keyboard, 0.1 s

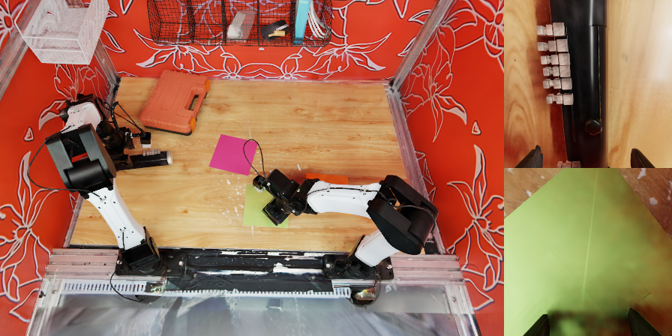R 78 921 359, -25 94 24, 68 -1 74, 57. L -408 880 533, 19 98 3, 10 1 -99, 69. Camera 937, 1 88 48, 100 -1 0

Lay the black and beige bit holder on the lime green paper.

R> a17 x1 L> f6 x8
